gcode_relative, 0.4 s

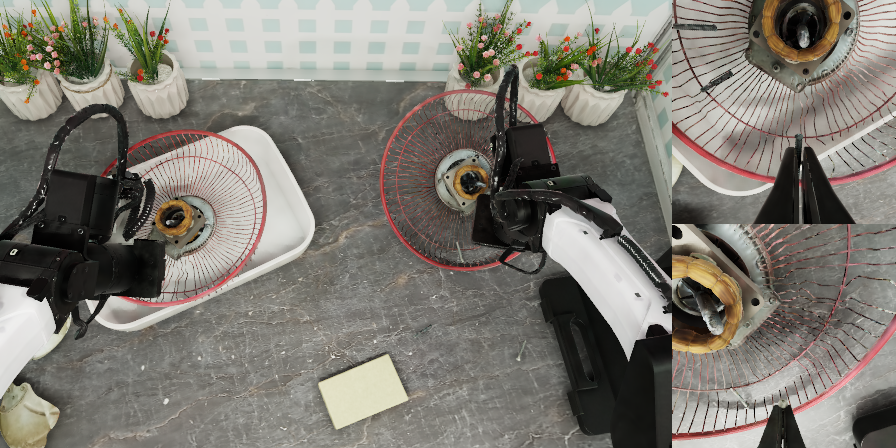R 438 -260 75, 32 -9 -94, -19 -98 2, 2. L 367 219 128, 38 -17 -91, -12 -98 13, 3. Camera 72 1 867, 43 -3 -90, -2 -100 2

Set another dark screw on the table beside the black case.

T1 G91 G1 X-28.1 Y-20.3 Z26.6 A0.0 B-1.1 C-0.4 S0.0
T2 G91 G1 X-22.7 Y-42.5 Z14.5 A0.8 B-0.7 C-3.0 S0.0
